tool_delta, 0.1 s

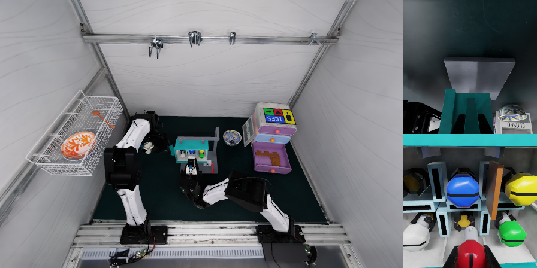R -34 745 443, 5 4 100, 100 0 -5, 24. L -164 721 486, 42 91 -2, 0 2 100, 10. Camera 865, 1 76 64, 100 -1 0

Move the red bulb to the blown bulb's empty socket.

R501496500503500501489 L500500500500500500490
